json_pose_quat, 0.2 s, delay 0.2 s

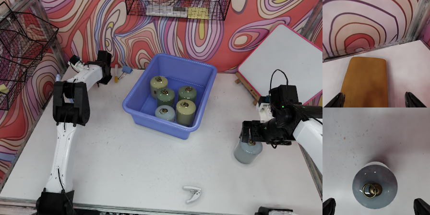R 264 -304 140, 36 0 -93, -1 -100 0, 93. L 582 439 61, 24 87 -44, 96 -28 -3, 70. Camera -123 -3 736, 64 4 -77, 6 -100 0
{"right": {"position": [0.264, -0.304, 0.140], "rotation": [0.000, -0.983, 0.003, -0.183], "gripper": 0.093}, "left": {"position": [0.582, 0.439, 0.061], "rotation": [0.329, -0.683, -0.502, -0.416], "gripper": 0.070}}

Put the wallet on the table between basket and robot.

{"right": {"rotation": [0.000, -0.983, 0.003, -0.182], "gripper": 0.094}, "left": {"position": [0.580, 0.455, 0.061], "rotation": [0.304, -0.703, -0.508, -0.395]}}
